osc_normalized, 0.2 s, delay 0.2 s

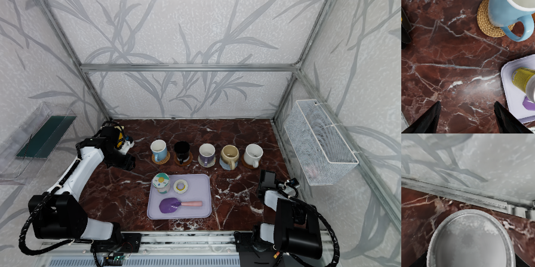R 201 -470 34, 20 -78 -59, -97 -26 1, 69. L 298 295 151, 23 -6 -97, -26 -97 0, 71. Camera -117 -56 883, 64 0 -77, 0 -100 0

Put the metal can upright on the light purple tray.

[0.031, 0.071, 0.114, -0.003, 0.020, -0.004, -0.36, 0.000, 0.000, 0.000, 0.000, 0.000, 0.000, -0.50]
